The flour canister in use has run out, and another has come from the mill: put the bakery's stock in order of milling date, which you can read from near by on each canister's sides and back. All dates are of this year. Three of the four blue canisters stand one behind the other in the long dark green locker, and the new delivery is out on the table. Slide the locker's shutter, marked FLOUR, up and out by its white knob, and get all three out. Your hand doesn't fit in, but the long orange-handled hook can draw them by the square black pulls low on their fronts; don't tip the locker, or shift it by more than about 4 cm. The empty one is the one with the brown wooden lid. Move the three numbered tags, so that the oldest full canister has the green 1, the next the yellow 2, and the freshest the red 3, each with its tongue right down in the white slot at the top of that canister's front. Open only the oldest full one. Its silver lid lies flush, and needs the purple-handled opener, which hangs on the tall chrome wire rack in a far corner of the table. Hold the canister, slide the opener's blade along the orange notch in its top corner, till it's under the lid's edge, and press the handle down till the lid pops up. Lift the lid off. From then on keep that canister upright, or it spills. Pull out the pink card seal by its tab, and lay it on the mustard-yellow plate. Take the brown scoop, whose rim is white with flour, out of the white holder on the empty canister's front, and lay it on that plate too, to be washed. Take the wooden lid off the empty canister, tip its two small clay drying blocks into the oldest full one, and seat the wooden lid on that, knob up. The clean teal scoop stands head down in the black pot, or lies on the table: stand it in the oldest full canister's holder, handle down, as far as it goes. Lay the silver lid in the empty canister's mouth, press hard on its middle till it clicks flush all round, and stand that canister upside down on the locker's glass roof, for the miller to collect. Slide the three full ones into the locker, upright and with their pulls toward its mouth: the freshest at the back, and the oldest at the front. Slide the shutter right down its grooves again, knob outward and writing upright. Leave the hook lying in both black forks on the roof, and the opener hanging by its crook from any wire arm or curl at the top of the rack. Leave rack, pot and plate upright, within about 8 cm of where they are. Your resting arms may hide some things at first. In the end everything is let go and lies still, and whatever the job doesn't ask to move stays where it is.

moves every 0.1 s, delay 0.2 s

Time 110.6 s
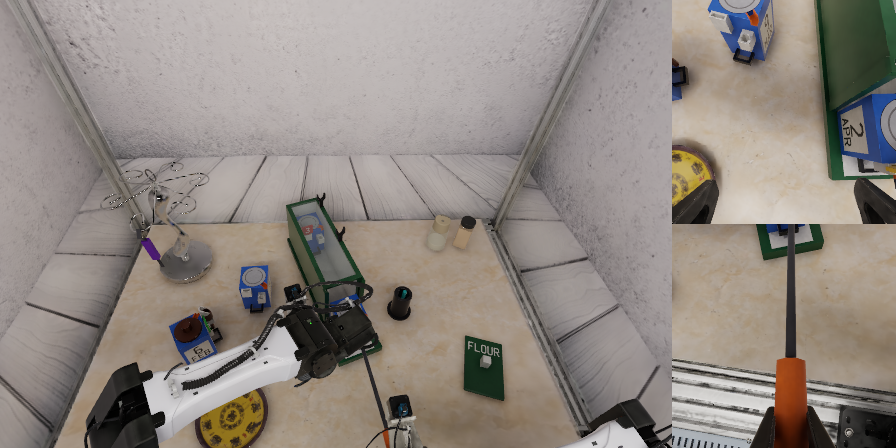C546 R532678286486581557598505517020 L487678339476580555592501538094

R506499489500503500490 L528493502500499500500
R507499485499505500490 L539496503
R508498482499506500490 L552502503499497502500
R509499481498507500490 L558506503499496503500
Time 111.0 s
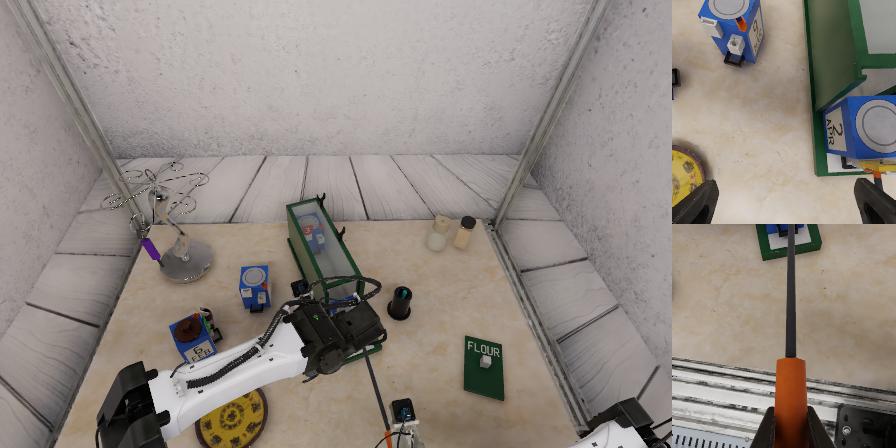C546 R533678283485580559598505517020 L496674341479580557593498537094

R505500483498504500490 L549511505499497504500
R500501484497500500490 L536516507498498506500
R497502487497499499490 L515524515498499506500
R497503490496499499490 L507528523499500504500
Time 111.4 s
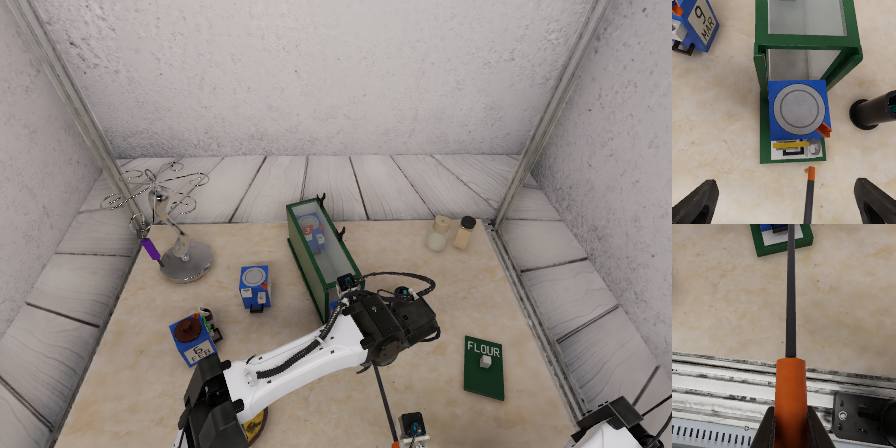C546 R535676279487579560599506515020 L517675344481580557593496537094

R498504493496500499490 L497532525499500504500
R499504494496500499490 L495534529499500503500
R499504494496500499490 L494537525499500504500
R499504494496500499490 L494536521499500504500
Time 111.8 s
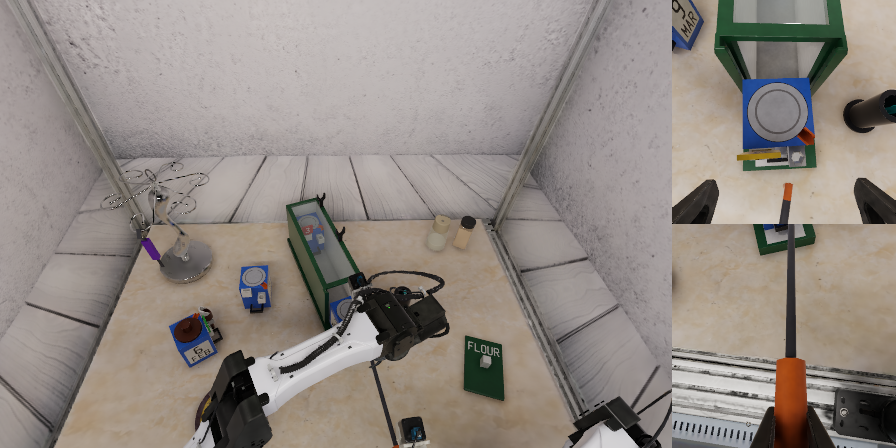C546 R534676279486579560599506515020 L518681350480580557593497538094

R499503494496500499490 L497534519499501502500
R499503494497500499490 L499532520
R499502495 L496528516499501502500
R499502497 L492526511498500504500
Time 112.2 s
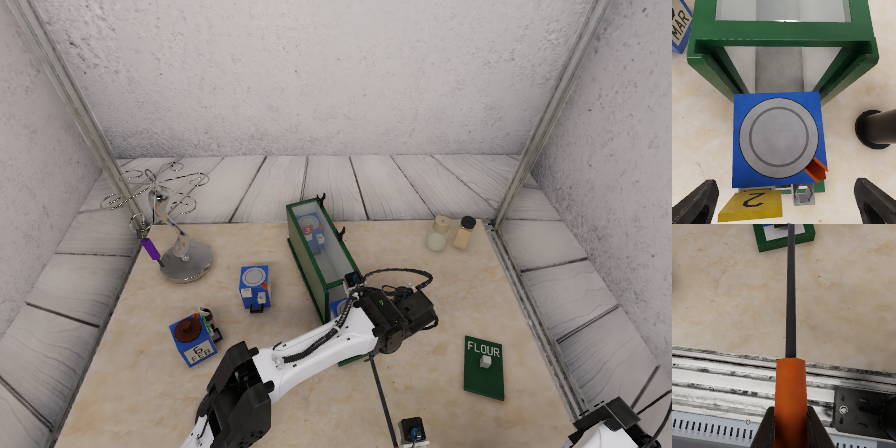C546 R534677278487580559599505515020 L517687355479580557593498537094

R499501498 L492522506497500504500
L494517504498500504500
L495514503498500503500
L495514503498499503500
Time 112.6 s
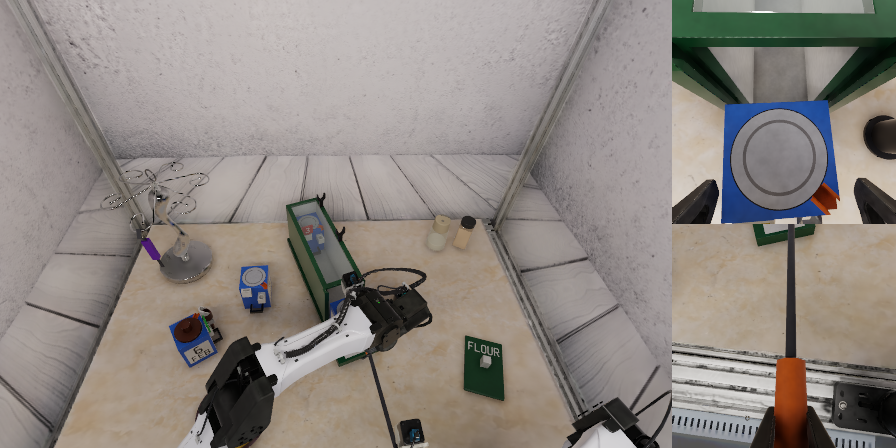C546 R534677277488581558599504515020 L516690357478580557593499537094

L494515503498499503500
L494514503498499503500
L495514502498500503500
L497510501
L499506500
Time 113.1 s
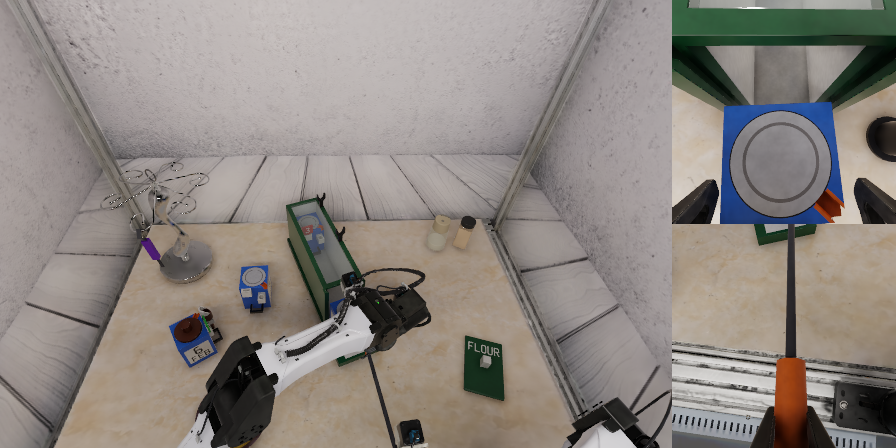C546 R534677277487581558599505515020 L515692357477580556592500538094

hold
hold
hold
hold
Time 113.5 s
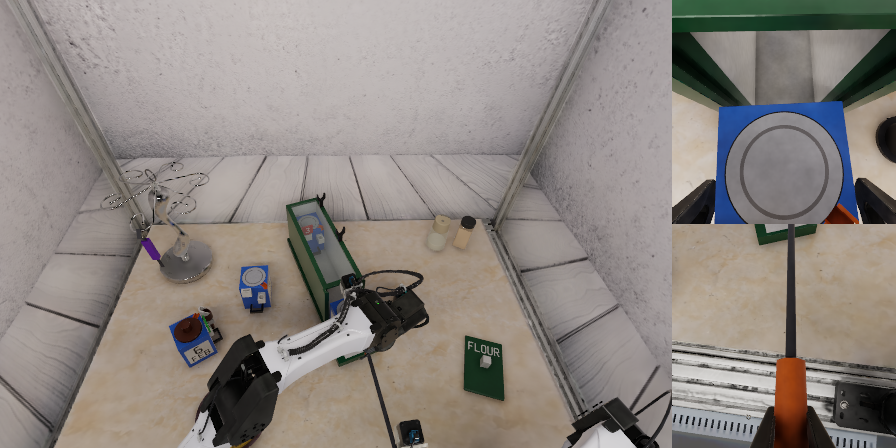C546 R534677277487581558599505515020 L515694358476580555593501538094

L500499500500500500460
L500499500500500500460
L500499500500500500460
L500498500500499500460
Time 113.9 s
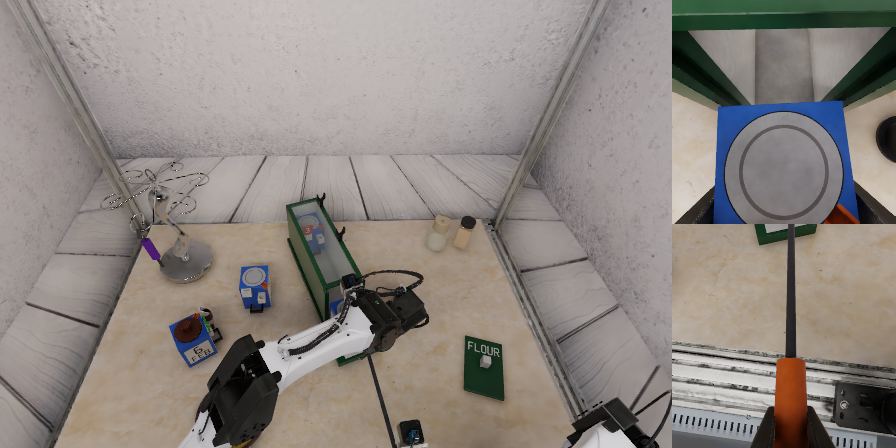C546 R534677277487581558599505515020 L515694357476580555593502537071

L500499500500500500460
L500498500500500500460
hold
hold
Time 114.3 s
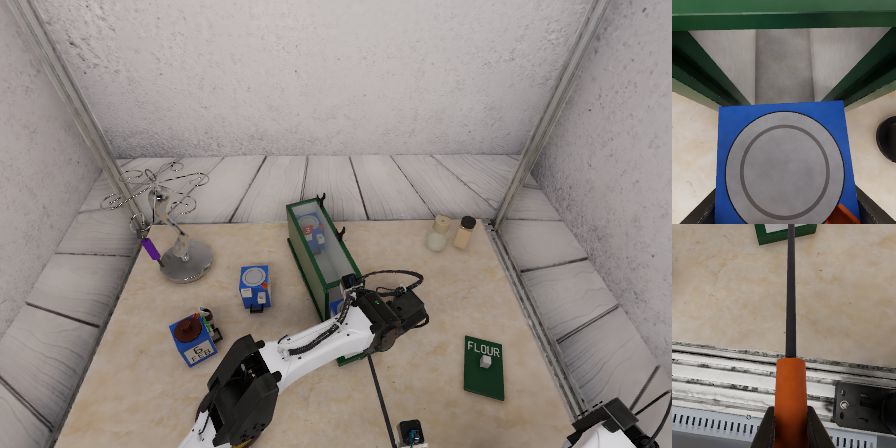C546 R534677277487581558599505515020 L515694357476580555593502537071

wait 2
L501497497
L502495493
L498488489499499501490
L494481486498499503490
L480479479501498500490
L471478474505498495490
R499499505500499500490 L456475477508510493490
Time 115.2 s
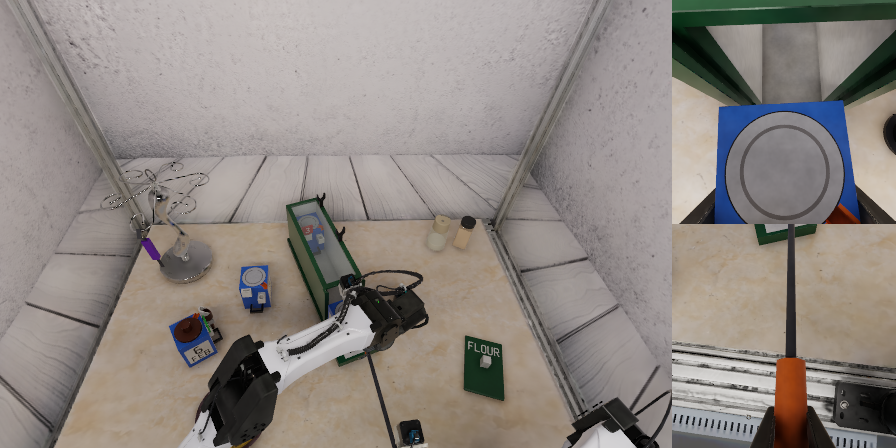C546 R534677277487581558599505515020 L513694355474582551592506538071

R497498509500498500490 L446469485509522493490
R494498517502496500490 L446468504512541494490
R492498524503493500490 L450468523515554494490
R491501529505492502490 L458475529516555493490
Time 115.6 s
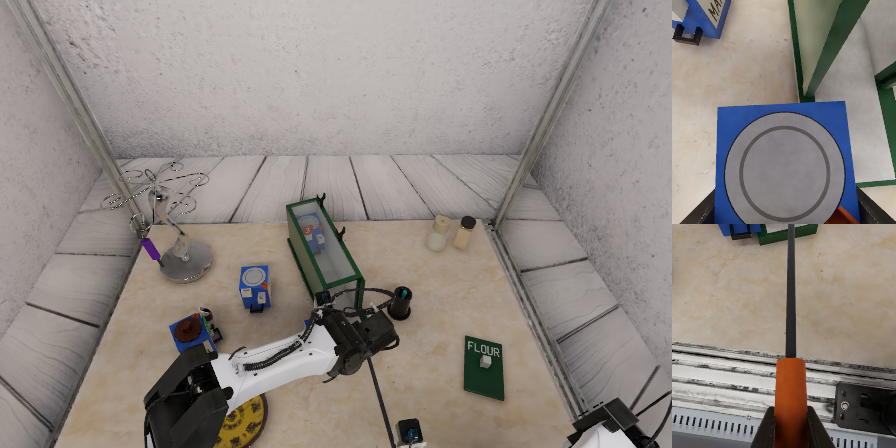C546 R533677278487581557599505515020 L492694342481583552597508523071

R492505531508491502490 L469480527517553493490
R491511531511492502490 L485488520515538492490
R489514531513493503490 L494493515512523492490
R488516530514493505490 L504490516512510492490
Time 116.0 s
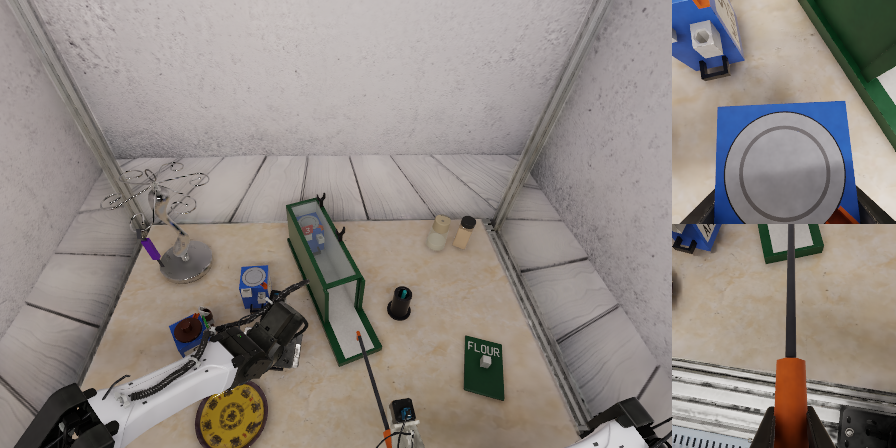C546 R531678287483578561598506519020 L468697344504585553598506482071

R488516530515494506490 L507490516512502492490
R487513530514493506490 L508493513511500492490
R486511531513493506490 L507496511509499493490
R486507530511492505490 L505496509507499494490
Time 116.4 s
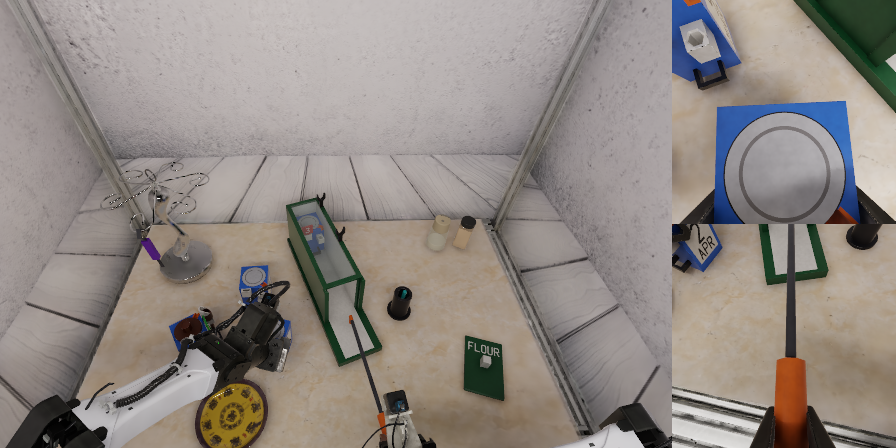C546 R530685296479570569597505524020 L467699346510583555597505476071

R487504529509492504490 L504498507506499495490
R486501528507491503490 L503499506505498496490
R486500529505491502490 L502499505505498496490
R486500528504491502490 L502499505505498496490
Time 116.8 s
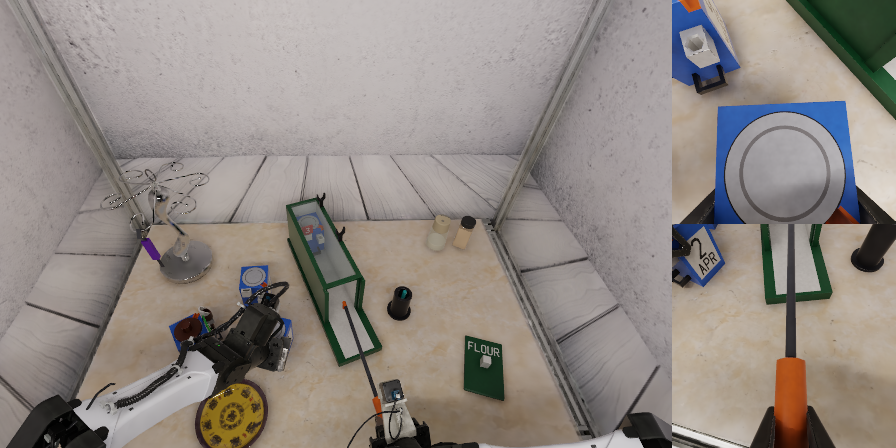C546 R529689305476564573596504528020 L467699346511582557597504476071

R485501527503490503490 L502499505505498496490
R484501525503490504490 L501500504504497497524
R484501525502490505490 L500500503504497497524
R481498528502490506490 L500500503504497497522
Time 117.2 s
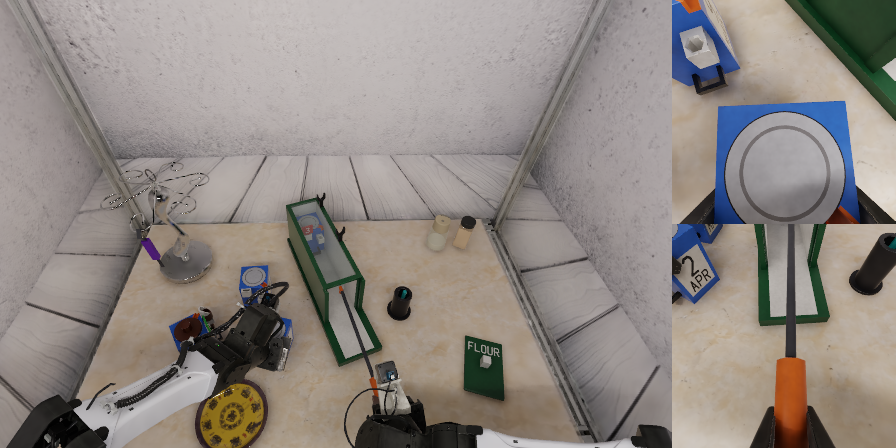C546 R529690315475562575595501531020 L467699346511582557597504476072

R479498531502490506490 L501497504504498497500
R476498535502489506490 L503494506504498497500
R474498538503488506490 L503494505504499497500
R474496540503488506490 L502494505504499497500
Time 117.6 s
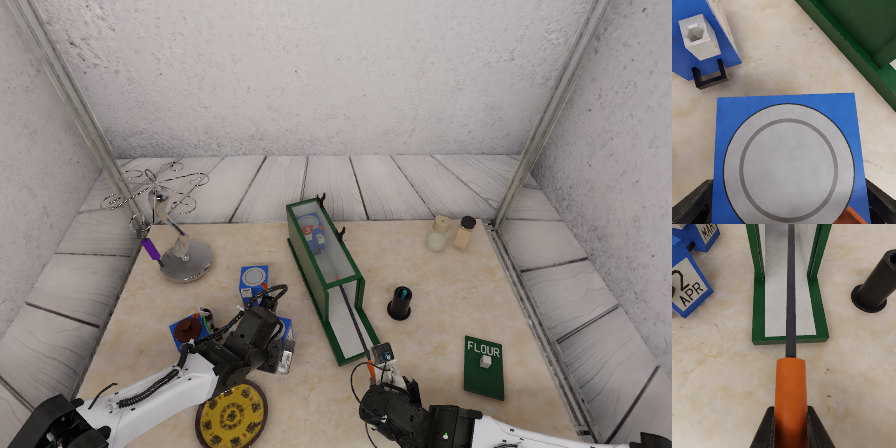C546 R528692324474562574594501533020 L467701346510582557597503477094

R472492542504489507490 L502495504503499498500
R471487544505490508490 L501496503
R470483547506490509490 L501496502
R470481547506490510490 L501497501
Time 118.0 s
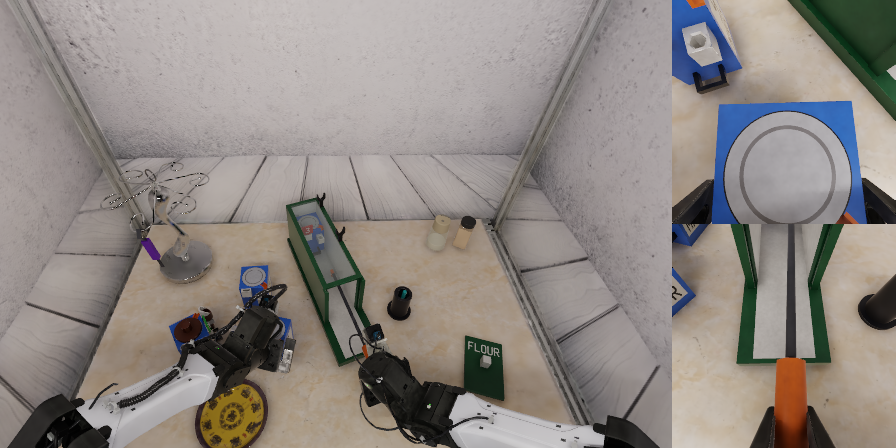C546 R526696336474565571593498536020 L467700347511580559598503479094

R470481546507489510490 L500498500
R477484536505493508490 L500498500
R485488528504497507490
R489488518503498507490
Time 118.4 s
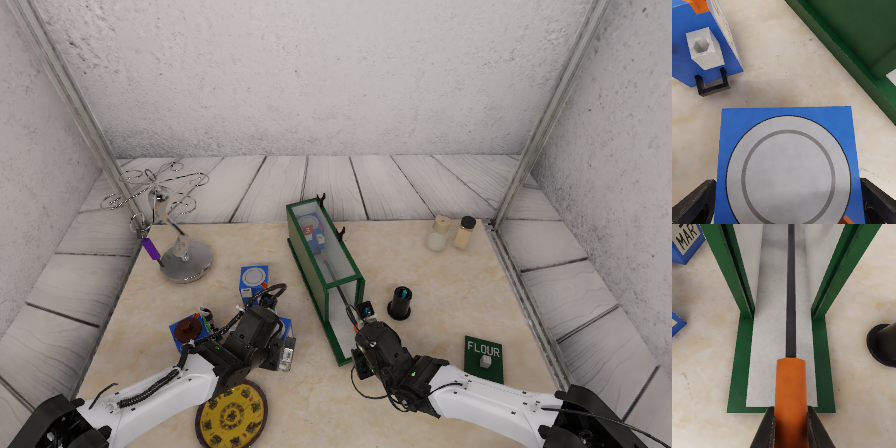C546 R522697348471565571592499539020 L467700347511580559598502479094

R490488513504498507490
R489487510504497507490
R488487509504496507490
R488486509504496507490
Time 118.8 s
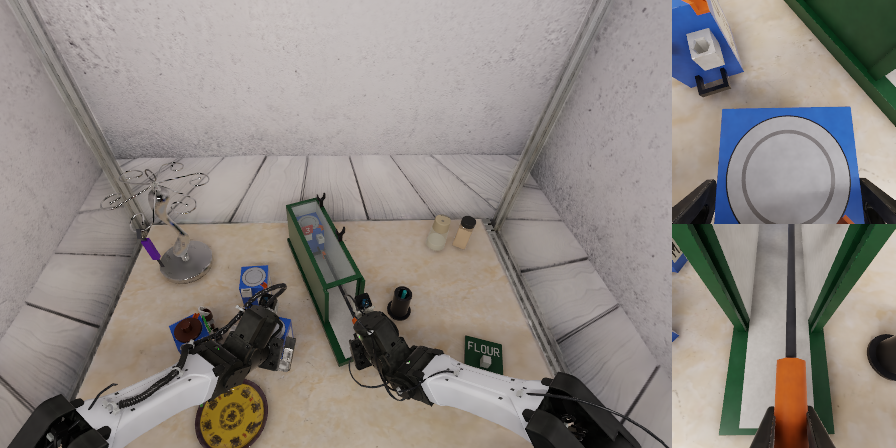C546 R522697351472565570593499537020 L467700347511580560598502479094

R488486509504496507490
R489487508505497506490
R490489506504498505490
R494493504503499503490
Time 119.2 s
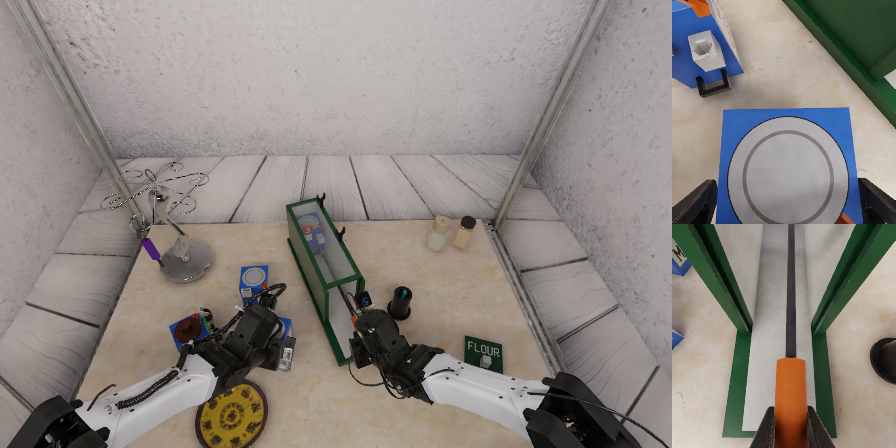C546 R521696352469564570592502539020 L467699347511579560598502479094

R497496502
R499498501
hold
hold
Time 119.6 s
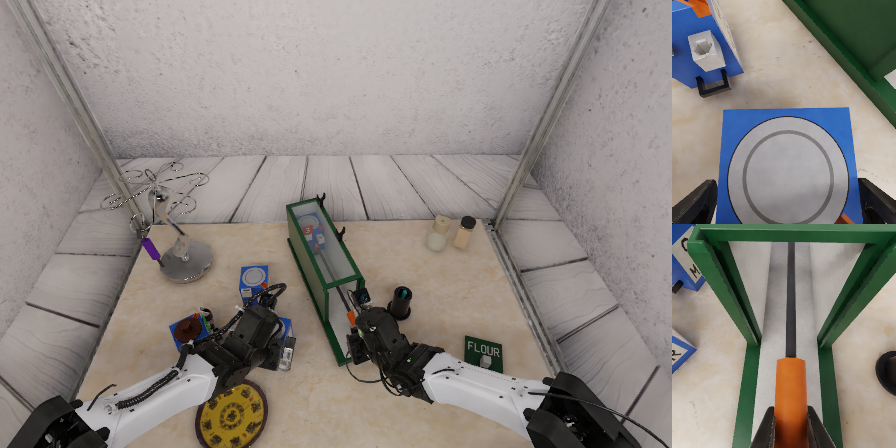C546 R519694353466561572591504540020 L467699347511579560598502479094

hold
R499501503
R497502506
R495503511500500500490
R495505514
R496504514
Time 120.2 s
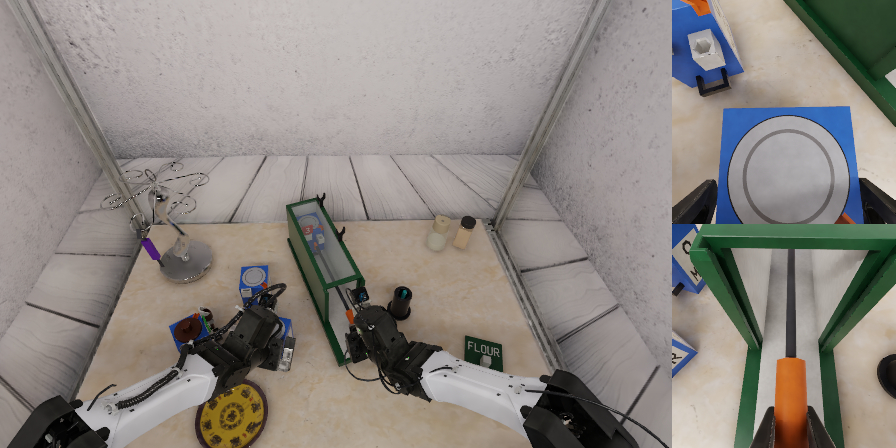C546 R518694354466561572591504540020 L467700347511580559598502479094

R497503512
R498501507
R499501503
R500501501
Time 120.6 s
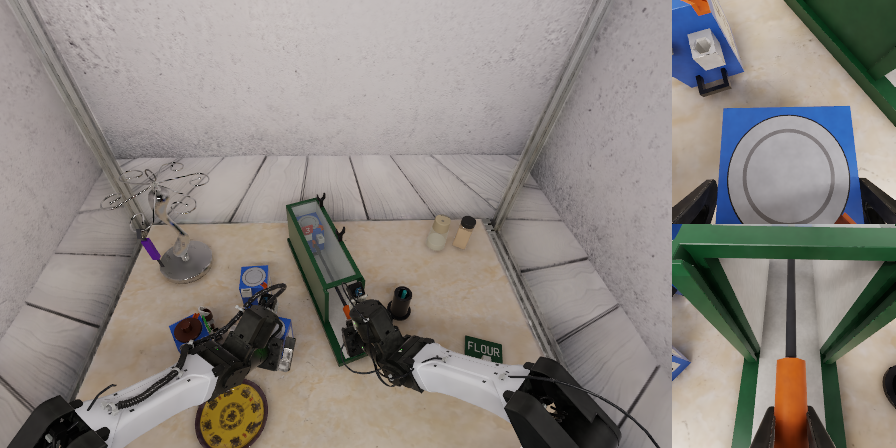C546 R517696358466561572592504540020 L467700347511580559598502479094

R501502501
R500505501
R500508502501500501490
R499513502
R499518502502500502490
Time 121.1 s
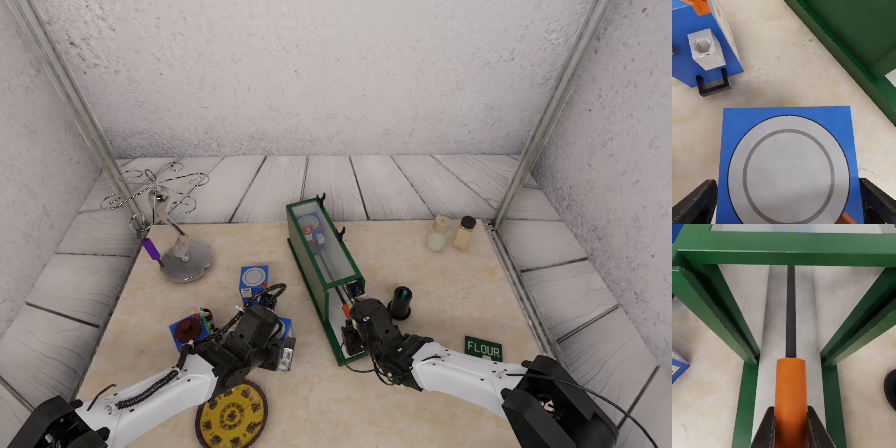C546 R516696358466561572592504540020 L467700347511580559598502479094

R500521501
R501522500501500502490
R503523496499500500490
R506523494497500498490
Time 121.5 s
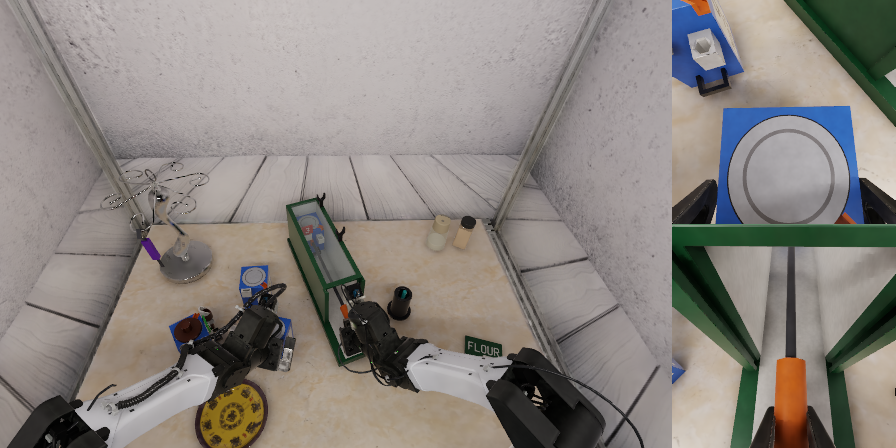C546 R515700360465559573591505540020 L467700347511580559598502479094

R506520493497500497490
R506516493497500497490
R506512493
R506510494
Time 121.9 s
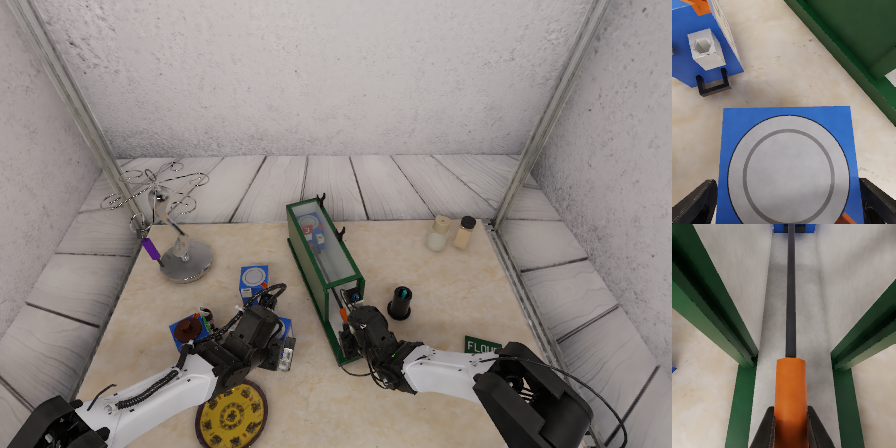C546 R515704360465559573591504540020 L467700347511580559598502479094

R506510494
R506511494
R505509495
R503505497
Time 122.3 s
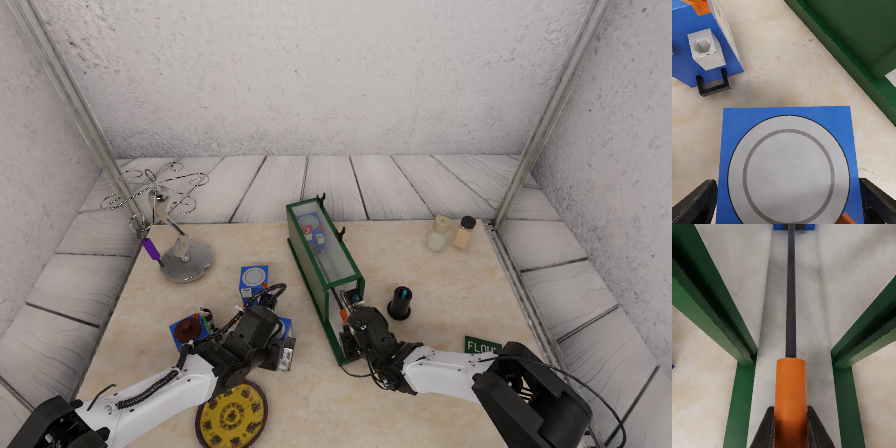C546 R516705359465560572591504540020 L467700347511580559598502479094

R502502499
R501502499
hold
hold
hold
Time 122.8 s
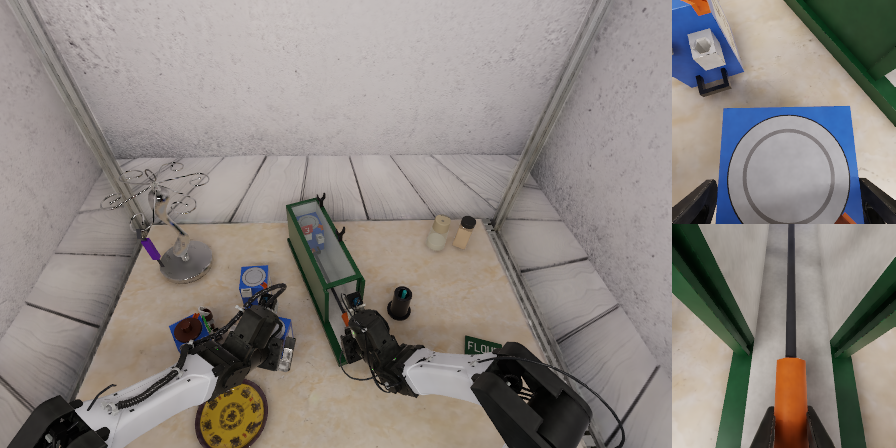C546 R517706358466561572591504540020 L467700347511580559598502479094

hold
R501499497 L499496496
R502499494499501500490 L497492491
R504498488498502500490 L493485482498499501500
R507498483497504499490 L490481474496499502500
R509496476496505499490 L489479471495499503500
R510496471495505498490 L490476471496499504500
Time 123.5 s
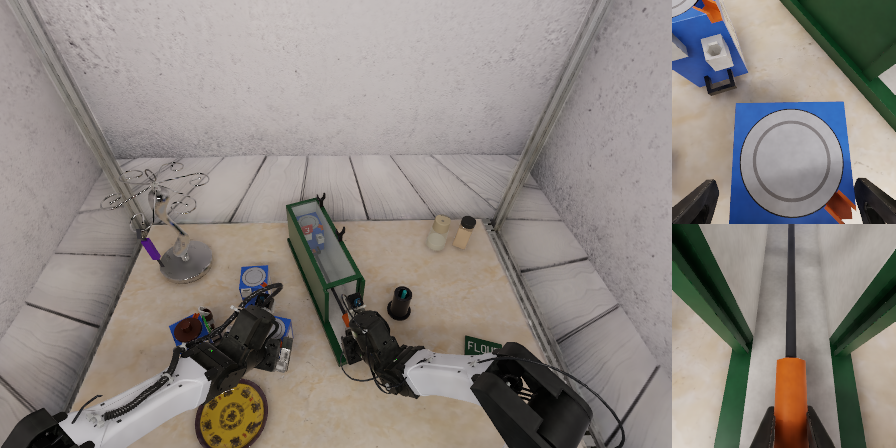C546 R517706357466561572592504540020 L465695344511579560598502479094

R511496469495505498490 L493469477496498504500
R512497469494505498490 L495464481495497505500
R512498469494505498490 L507471491495472503500
R512498470494505498490 L518483496494449502500
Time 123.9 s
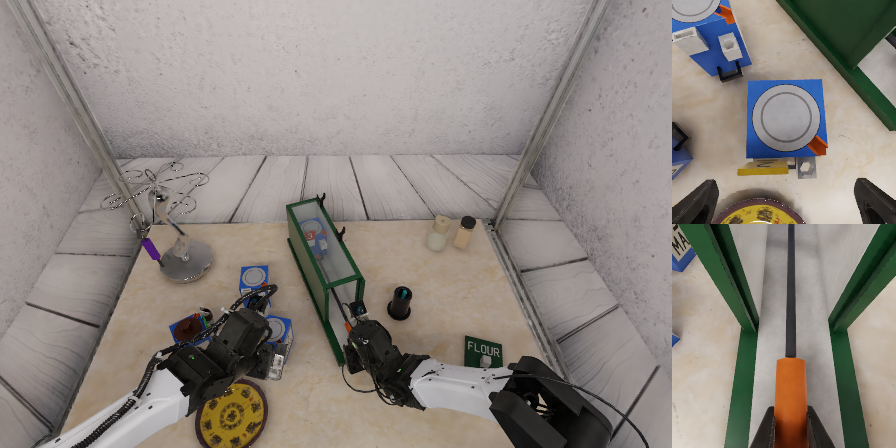C546 R518704350468562571593504538020 L465683337512580558598501478094

R512498471494505497490 L525497498499437501500
R512499471495505497490 L518502499506433502500
R513500472495505497490 L517504499507455503500
R513500472495505497490 L527500503506479503500
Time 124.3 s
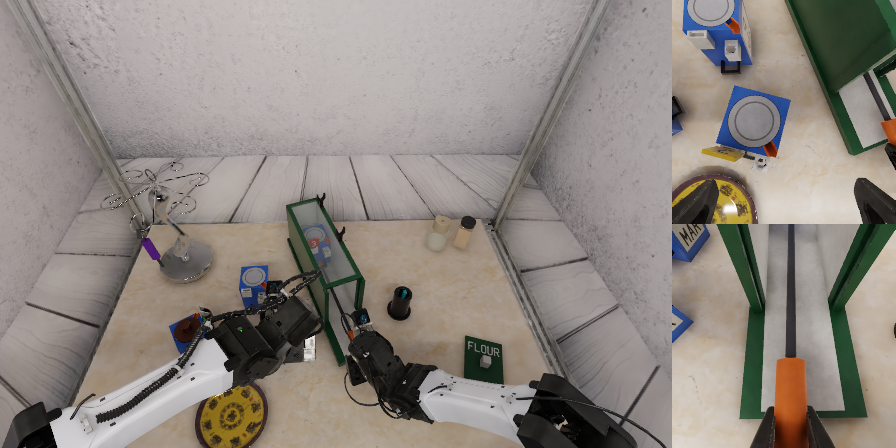C546 R520702343470564570593505535020 L480678338488584554598501520094

R514500473494505496490 L516501502503492503500
R514500473495505496490 L504503500501497505500
R515500473495505496490 L494505498501497506500
R515500474495505496490 L494505499501498507500
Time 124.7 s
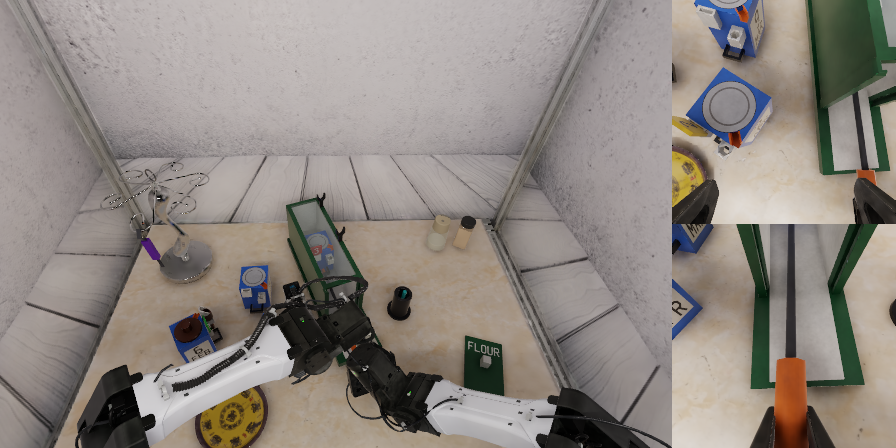C546 R520700336471566570594506534020 L488677339482582555593496537094

R515500474495505496490 L495504499501499506500
R516500475495505496490 L495504499501499506500
R516500475495505496490 L496504499501499505500
R516500476495505496490 L497503500500499504500
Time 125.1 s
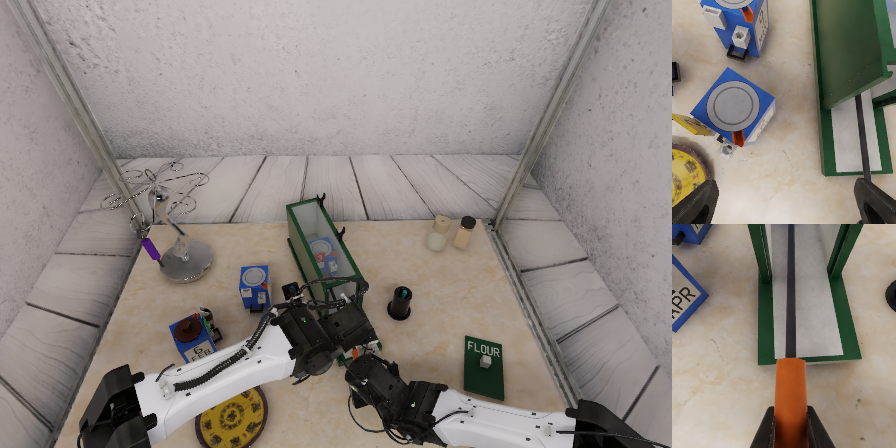C546 R521699330472567568595507532020 L488678339479581555593498538094

R516500476495505495490 L499502500
R516500476496505495490
R516499477496505495490
R516497478496505496490
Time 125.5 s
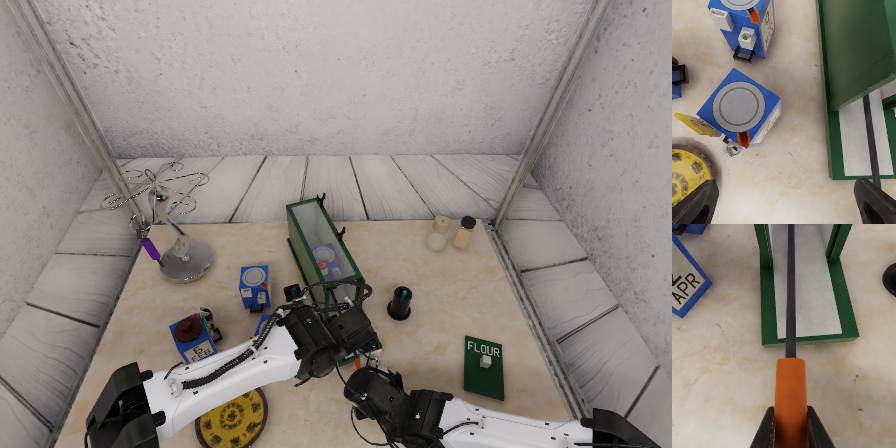C546 R523698324474569567595507530020 L487679339476580555592502539094

R516497478496505496490
R515496478496505496490
R515496478496505496490
R515495479495505496490
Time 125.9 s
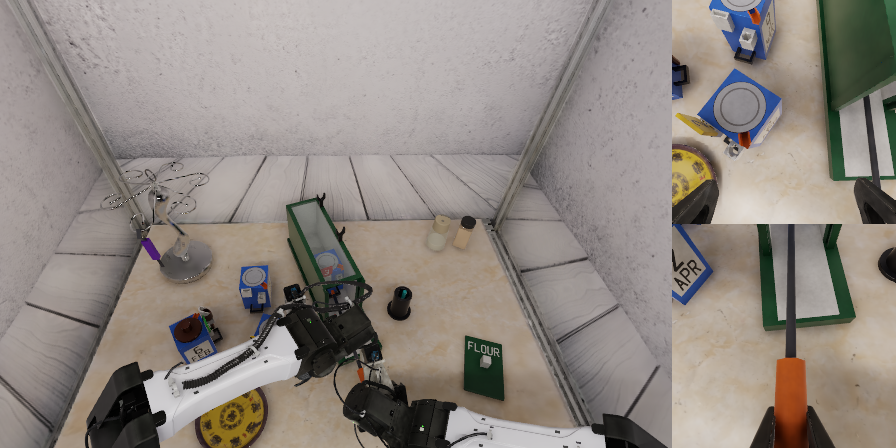C546 R524697319475570567596507528020 L487678339476580555592502539094

R516495479496505496490
R516495479496504495490
R516495478496504495490
R517494479496505495490
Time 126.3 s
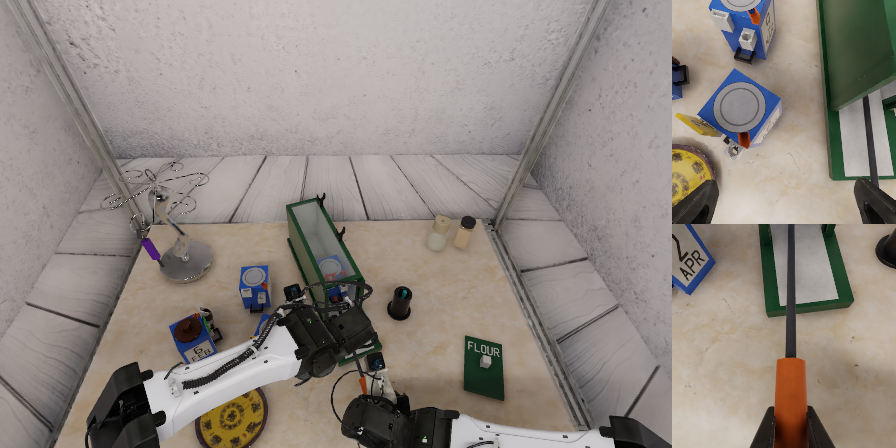C546 R524696313476571566596508526020 L487678339476580555592502539094

R517494479496505496490
R517494479496505496490
R518495479496505495490
R517494479496504495490
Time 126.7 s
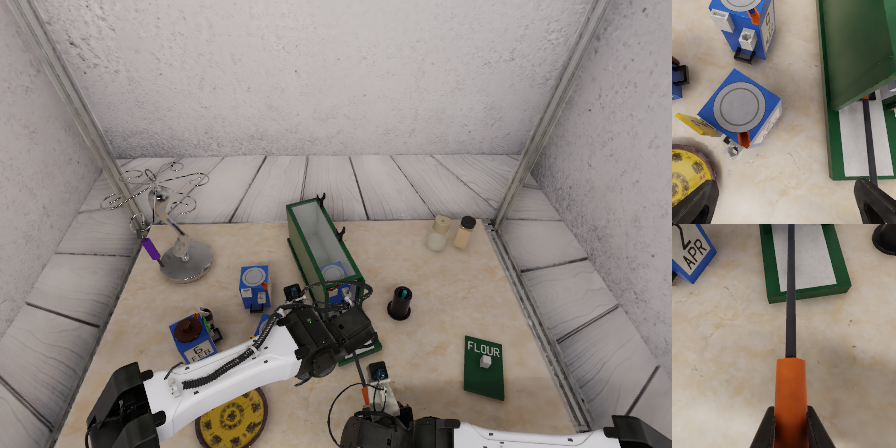C546 R525695308478573565597508524020 L487678339476580555592502539094

R518494479496504495490
R518494479496505495490
R518494479496505495490
R519494479496505495490
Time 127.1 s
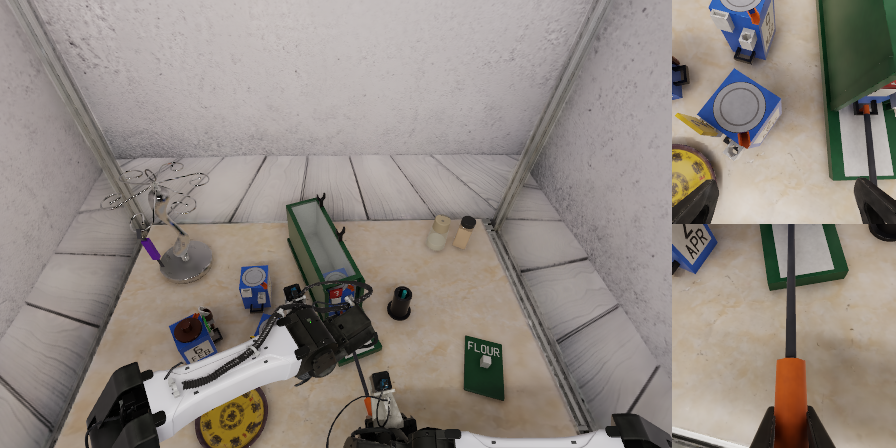C546 R526694302479574564597509522020 L487678339476580555592502539094

R519494479496505495490
R519494480496505494490
R519494479496505494490
R519494479496505494490
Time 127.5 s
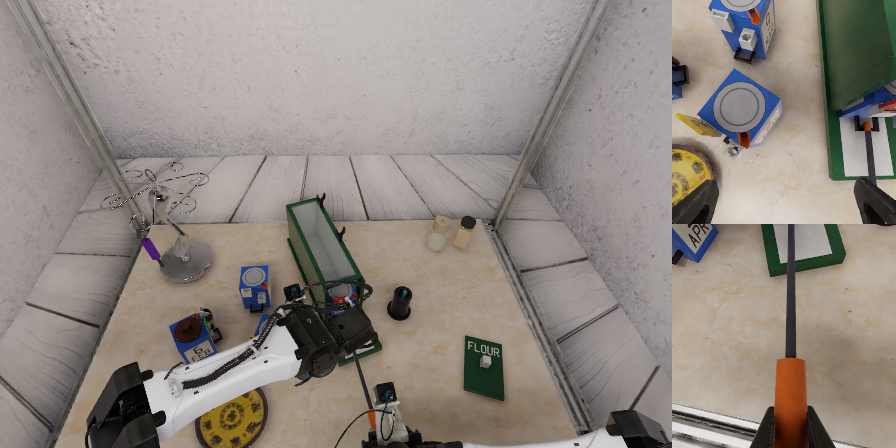C546 R527692296479576562597510520020 L487678339476580555592502539094

R520494479496505493490
R521494479495506493490
R521494480496505493490
R520494482496505493490
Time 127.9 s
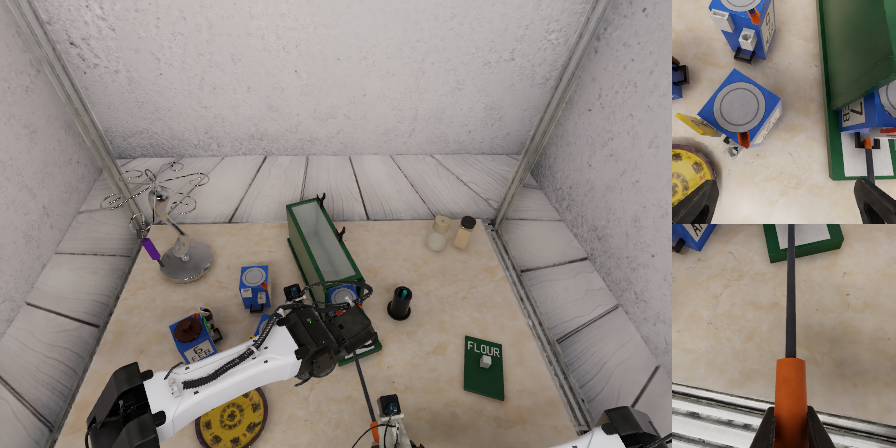C546 R528691290481577561598510518020 L487678339476580555592502539094

R519495486496504493490
R516496489497503494490
R515497493497502494490
R514497495498500493490
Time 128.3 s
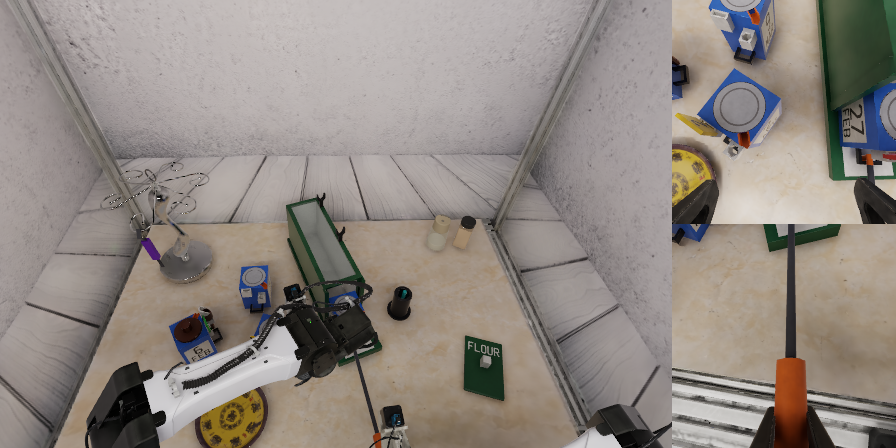C546 R528690286481578559598511517020 L487678339476580555592502539094

R511497499498500493490
R509497502498499494490
R511490503498499493490
R513482502498499492490
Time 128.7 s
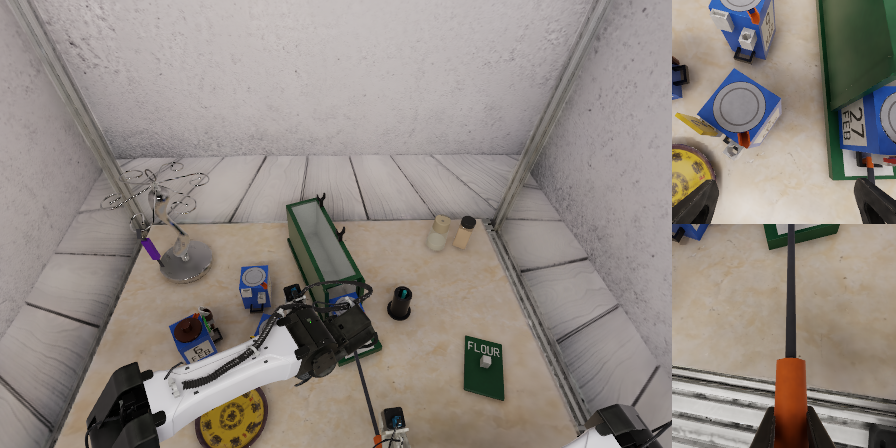C546 R529690286482578559598510517020 L487678339476580555592502539094

R517474501498500491490
R523468502500500489490
R519470502501500492490
R513474501501499495490
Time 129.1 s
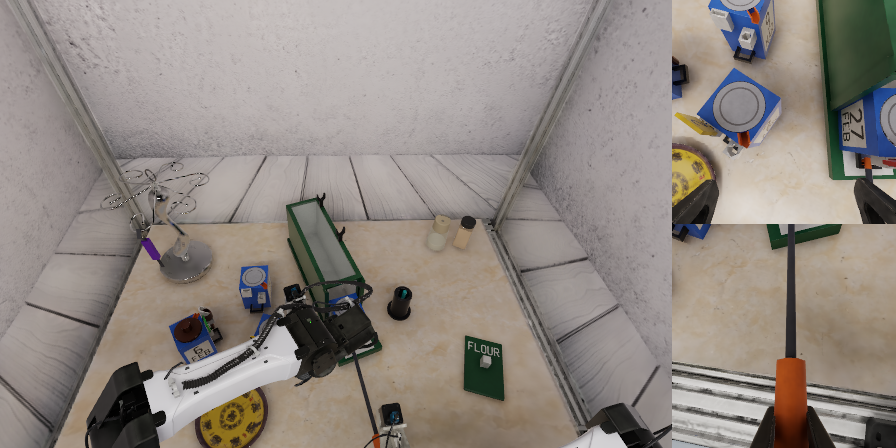C546 R528685285482580557598510517020 L487678339476580555592502539094

R513483502502500496490
R514488503502500495490
R516491503502500494490
R515491503502500495490
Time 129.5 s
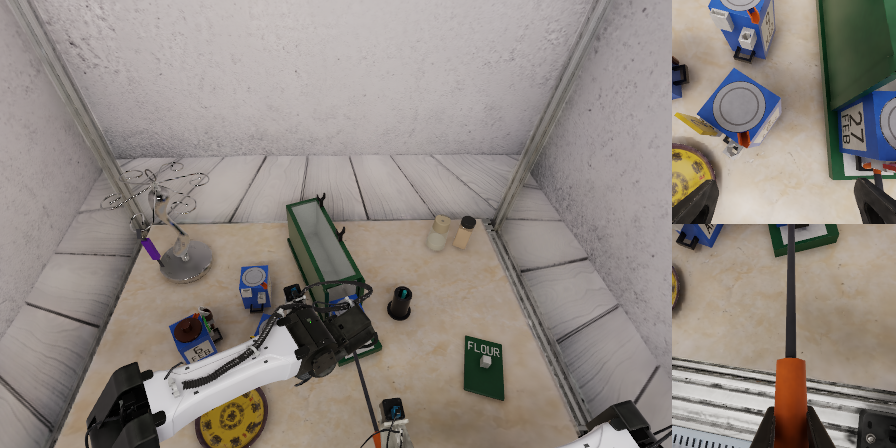C546 R527681285482581556598510517020 L487678339476580555592502539094

R515491503502500495490
R514491503502500495490
R513492503502500496490
R511495503502500496490
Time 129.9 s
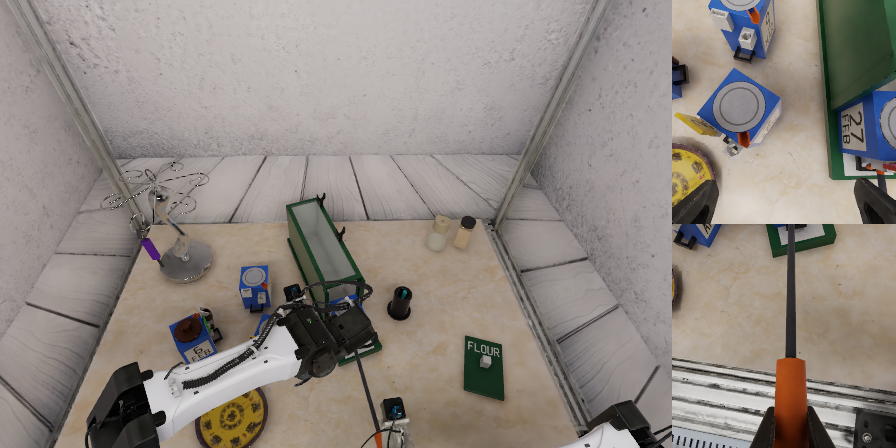C546 R528680285483581557598509517020 L487678339476580555592502539094

R509498503502500496490
R506499502501500497490
R503499502
R503499502
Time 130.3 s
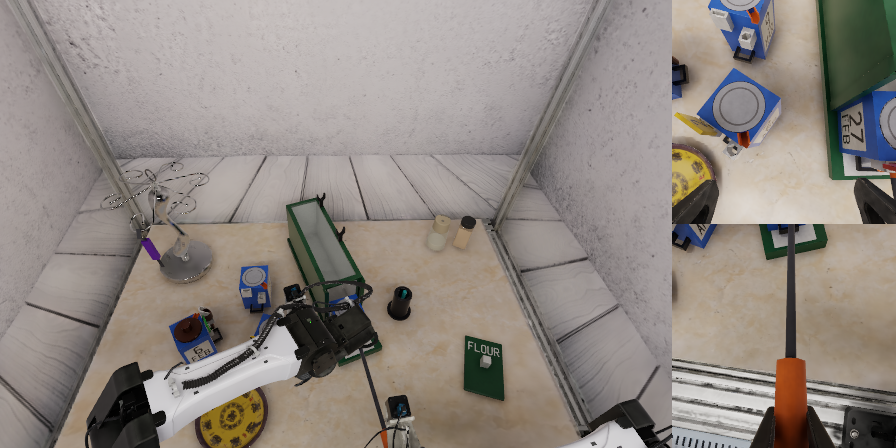C546 R531679286484581557598507517020 L487678339476580555592502539094

R502500502
R502500502
R502500501
R502500501
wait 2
R503499498501501500490 L505497500
R504499494501502500490 L511494501
R506498489501504500490 L526492501499501502500
